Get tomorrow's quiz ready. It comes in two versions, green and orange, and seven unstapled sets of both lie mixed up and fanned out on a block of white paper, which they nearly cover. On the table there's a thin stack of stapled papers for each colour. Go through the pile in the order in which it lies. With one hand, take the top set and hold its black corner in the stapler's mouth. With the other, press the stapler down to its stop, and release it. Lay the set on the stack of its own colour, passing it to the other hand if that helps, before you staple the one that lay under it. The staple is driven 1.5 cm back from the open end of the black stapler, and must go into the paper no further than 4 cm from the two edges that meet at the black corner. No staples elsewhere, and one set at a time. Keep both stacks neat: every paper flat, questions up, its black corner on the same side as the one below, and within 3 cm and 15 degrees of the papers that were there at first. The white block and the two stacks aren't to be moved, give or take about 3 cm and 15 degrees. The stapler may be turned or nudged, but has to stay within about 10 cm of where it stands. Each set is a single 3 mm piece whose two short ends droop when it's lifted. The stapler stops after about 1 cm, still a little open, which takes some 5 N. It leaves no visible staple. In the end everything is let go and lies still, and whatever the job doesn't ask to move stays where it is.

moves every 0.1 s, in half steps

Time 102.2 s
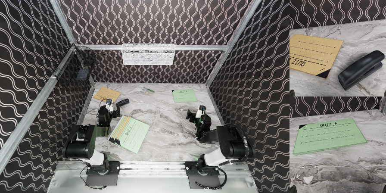C551 R599696375510529595599507488094 L442692383503531595600508495094

R484500499500498508500 L505510510493502496495
R470502500502496515500 L508520518484504494495
R433502496502490537493 L517538537467506483487
R402504492503486557493 L527548554453510474489
R370504479499482575488 L540554563439510458478
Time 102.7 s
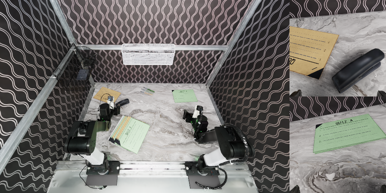C551 R588696375498529596597523495086 L444696391508544590600501491076

R353504469496480585492 L547562559424510447483
R345502456489478593489 L549556544416506440475
R347498448483478593492 L547548529413504438484
R354500435475478593488 L547538505411498438476
R358500425469478591492 L546528491408494438484
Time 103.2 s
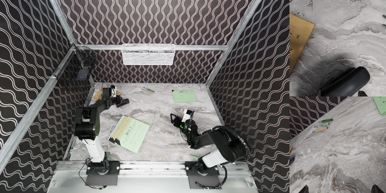C551 R559698367468529590576565506069 L452700405527568568595469493041

R364500412460476588489 L546514477409490439476
R369498403456476584492 L544502470409486439484
R377498394453474576489 L541492467415484445482
R383498388451472569493 L540486471421484447490
R388498385457466556493 L539502481436486463489
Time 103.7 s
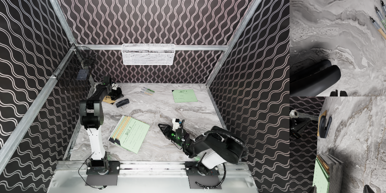C551 R530699346436528571537593497052 L459696410548580537580443519005

R390496384465462547500 L538520491449488478495
R399500394479464532500 L531536490463490490500
R408502405488464525500 L527540492470494497500
R430490437498474520500 L521526489480498498500
R447480460502482518500 L513512495489498501500
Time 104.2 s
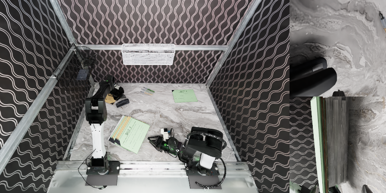C551 R510705323415527546525596489048 L463701411552582524575443534000

R469474483504492517500 L504504493492498500500
R483478492502496513500 L503502494494498500500
R491486498503498508500 L503500494494498500500
R493488499502498507500 L503500494
R494492497 L503500497
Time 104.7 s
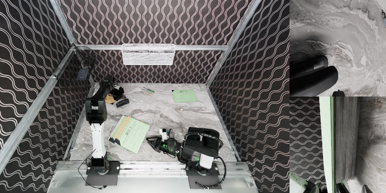C551 R508703322413522544520597490048 L463701410551583522574444536000

R494494497
R496494499 L503502500
R496496499 L501506499
R497498497 L500508497
L500504500
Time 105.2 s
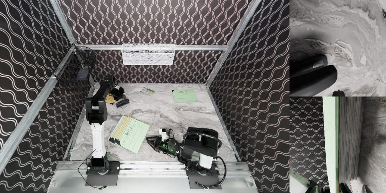C551 R507702322413520544518598491048 L464701410551583522574444537000

hold
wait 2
R493502505
R488502508
R475504513
R471510514
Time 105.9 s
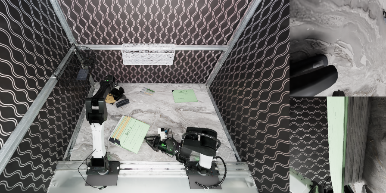C551 R504700323412518544516598492048 L464701410551583522574444537000

R472516513498500493500
R479520511497500492500
R490518505497500492500
R499520501497500492500
R503520500497500492500
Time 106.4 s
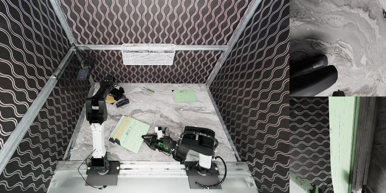C551 R500700325412518544516598492048 L464701410551583522574444537000

R503518500498500493500
R503518500498500493500
R503516500498500493500
R503512500
R501506501
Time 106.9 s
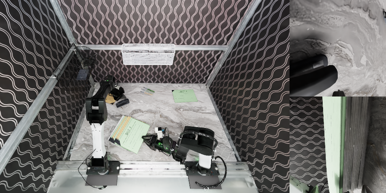C551 R500703325413521544518598491048 L464701410551583522574444537000

R500502500
hold
R499496501
R499494501
R499494501
R500496500
R500496500
R500496500
R500496500
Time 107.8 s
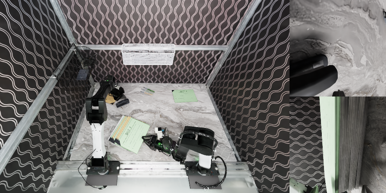C551 R500703325413522544520598491048 L464701410551583522574444537000

R500496500
R500496500500500503460
R500496500500500503460
R500496500500500503471
R500500500500502500492
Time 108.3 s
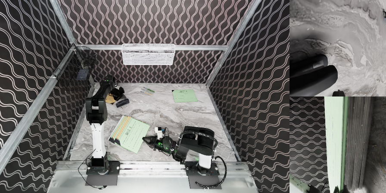C551 R500702325412520544518598492005 L464701410551583522574444537000

R503506500497502497495
R501510499
R501510499
R503498497495500493496
R506486497495500490496
R506450508497502494496
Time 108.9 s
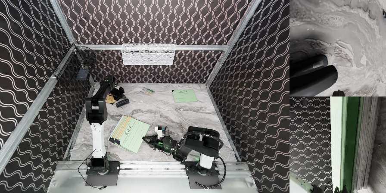C551 R500697325412518544517598492004 L464701410551583522574444537000

R508426518498504496496
R516448563498512496500
R521468608499520499500
R527482649503528506500
R527476657510528512497
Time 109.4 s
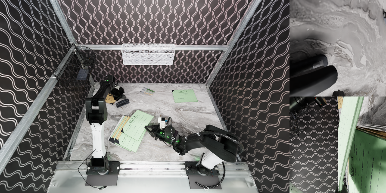C551 R505689343420519556516598488003 L464701410551583522574444537000

R523474659515526516497
R520466659519526517497
R521468662522526515497
R523474662522526512497
R528500660517526505497
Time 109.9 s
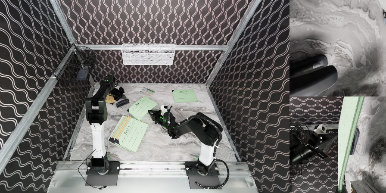C551 R511692376433516573511599489003 L464701410551583522574444537000

R529526659511526497497
R524534652510526495497
R521536646508524494497
R498536615504518493497
R480536587501510493497
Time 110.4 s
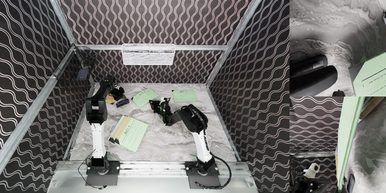C551 R514700404445516582512599489003 L464701410551583522574444537000

R471532552498506493497
R469528531498500493497
R479520514
R489510509
R498502509
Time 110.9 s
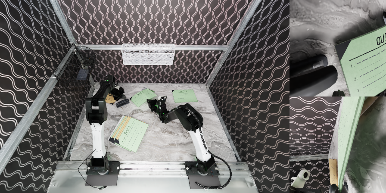C551 R509705409446521581516598485003 L464701410551583522574444537000

R499496510507502501498
R499494510507502501498
R499492510506502503498
R500488508507502504498
R500484506507502504498
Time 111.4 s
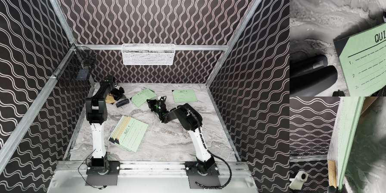C551 R509706410446521582516598486003 L464701410551583522574444537000

R502486504506502503498
R500492503
hold
hold
hold
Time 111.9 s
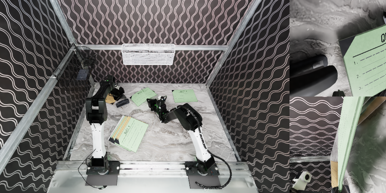C551 R509704410447518583515598488003 L464701410551583522574444537000

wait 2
R491502492499498501498
R482502487497496503498
R471502479499494501498
R462502474499490501498
R460502469500490500498
R462502471500490497498
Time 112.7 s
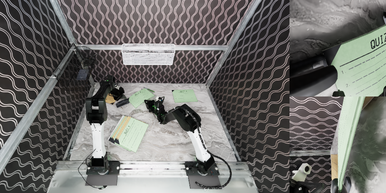C551 R503704406443518580516598489003 L464701410551583522574444537000

R466502475500490497498
R471502476500492497498
R481504485500494497498
R490504491
R496504496
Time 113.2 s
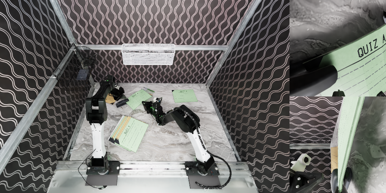C551 R499704403440518578517598490003 L464701410551583522574444537000

R497504497
R497504497
R498504496
R498504496
R498504496
R498504496
R500504497
R500504497
R500504497
R500504497
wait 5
L500510497497500500500
L500518497
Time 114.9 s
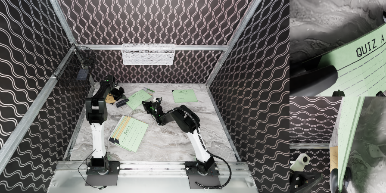C551 R499705403440519578518598490003 L464701410551583522574444537000

L498530496493500499500
L500540494490500499500
L499548489487500499500
L499544489487500499500
L499536489490500499500
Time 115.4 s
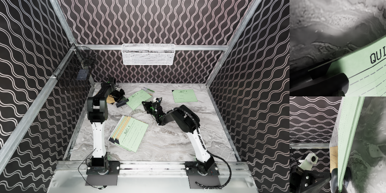C551 R499705403440519578518598490003 L464707410552584518574446539000

L498538487489500501500
L498536487489500501500
L498534487489500501500
L496530486490500502500
R499496501 L496528486490498502500
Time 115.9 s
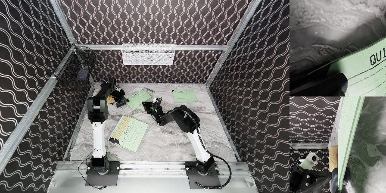C551 R499705403440520578518598489003 L464708410552583518574445540000

R499496501 L496528486490498502500
R499496501 L496528486490498502500
R499496501 L496528486490500502500
R499496501 L496526486492500503500
R500494503 L496522486492500503500
R500492503 L495518485492500503500
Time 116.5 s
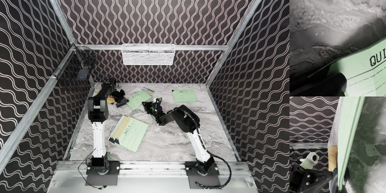C551 R499706403440520578519598489003 L464709410553583517574445540000

R500492503 L496516486492500503500
R500492503 L496516486493500502500
R500492503 L497516489493500502500
R500492503 L497516489493500502500
R500492503 L495516487493498502500
R500494503 L495516487493498502500
R500492503 L495516487493500502500
R500494503 L495516487493500505500
R499494501 L495514487493500505500
R499494501 L495516487493498505500
R499494501 L495514487493498505500
R500494503 L494520486490500505500
R499494501 L494528483490500505500
R500494503 L494526483490500505500
R500496503 L494526483490498505500
R500496503 L494526483490498505500
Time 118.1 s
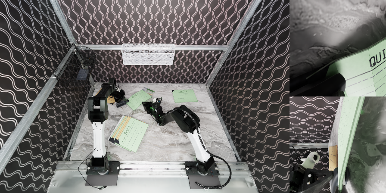C551 R499705403440520578518598489003 L465709410554582518573444539000

R499496501 L494526483490498505500
R500496503 L492526482489500506500
L492526482489498506500
L492526482489498506500
L492526482489498506500
L492526482489498506500
L492526482489498506500
L492526482489498506500
L492526482489498506500
L492526482489498506500
L492526482489498506500
L492526482489498506500
L492526482489498506500
L492496488497500506500
L494466492504500504500
L497436497514500502500
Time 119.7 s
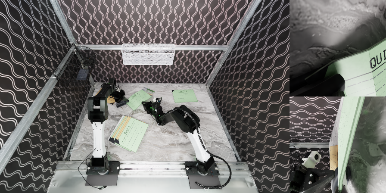C551 R499705403440519577518598490003 L465709410555582518572443539000

L499406504523500502500
R510500507500502500498 L500394508526500502500
R522504512499506501498 L502388518530500500500
R551494530497512503498 L505420518523500499500
R579482547495518506498 L507444520517502496500
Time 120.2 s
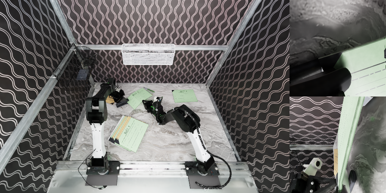C551 R501702406442515580515599492003 L464707408552583519574445539000

R614462547492524506498 L508440524520502496500
R633442535490528508498 L508440524520502496500
R647436514490528508498 L508440524520502496500
R649448503487526505498 L508440524520502496500
R656488498483526501498 L508440524520502496500
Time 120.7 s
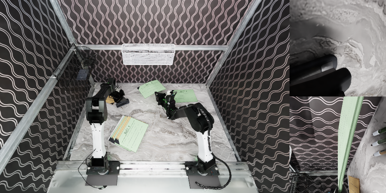C551 R529685415457508590506600494003 L464707408552583519574445539000

R658516495479526500498 L508440524520502496500
R660540491477524498498 L507442522518502495500
R656548485479522497498 L507444522518502495500
R652548484480520498498 L507452520515502495500
R649544484483520498498 L506468514510502495500
